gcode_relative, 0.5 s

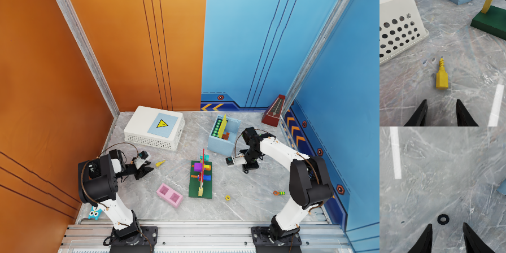R 301 -213 67, 3 11 -99, 99 15 5, 42. L 317 282 32, 43 -72 -55, -85 -53 2, 39. Camera -127 61 900, 64 0 -77, 0 -100 0

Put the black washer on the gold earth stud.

T1 G91 G1 X2.6 Y-11.5 Z-6.6 A-5.7 B0.0 C0.6 S42.8
T2 G91 G1 X0.0 Y0.0 Z0.0 A0.0 B0.0 C0.0 S39.1
